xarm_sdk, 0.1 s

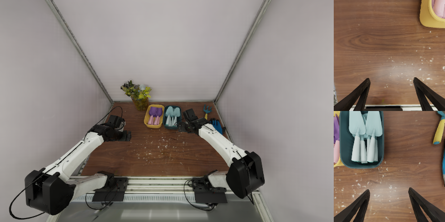R 327 -189 147, 44 5 -90, -6 -99 -9, 85. L 267 262 131, 32 0 -95, 0 -100 0, 90. Camera -49 -60 800, 64 2 -77, 1 -100 -2
right.set_servo_cartesian([327.4, -189.2, 147.0, -174.2, -25.8, -6.2])
right.set_gripper_position(789)
left.set_servo_cartesian([267.3, 261.9, 131.0, -179.8, -18.9, -0.3])
left.set_gripper_position(838)

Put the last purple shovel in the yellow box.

right.set_servo_cartesian([282.6, -243.1, 130.3, -179.1, -19.4, -0.4])
right.set_gripper_position(850)
left.set_servo_cartesian([267.1, 261.9, 130.9, -179.8, -18.8, -0.3])
left.set_gripper_position(847)
